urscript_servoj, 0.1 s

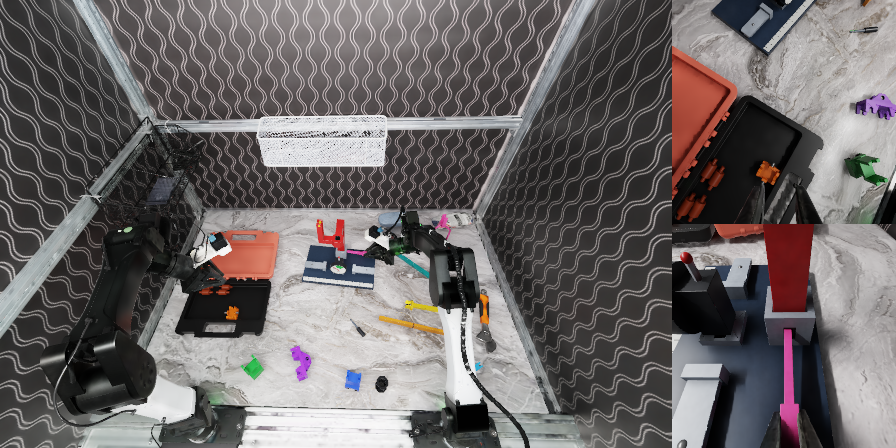R joints 5 145 112 -38 -59 -69, 509 -119 35, 8 87 -49, 99 -10 -1, 11. L joints 15 89 85 -81 35 70, 295 287 224, 22 -52 -82, -85 -52 11, 22. Camera -82 -44 870, 66 4 -75, 3 -100 -3
servoj([0.0840, 2.5361, 1.9463, -0.6669, -1.0311, -1.2092]) # right
rq_move(226) # right
servoj([0.2610, 1.5467, 1.4785, -1.4087, 0.6060, 1.2242]) # left
rq_move(195) # left

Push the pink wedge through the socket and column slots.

servoj([0.0915, 2.5342, 1.9418, -0.6525, -1.0129, -1.2072]) # right
rq_move(255) # right
rq_move(194) # left
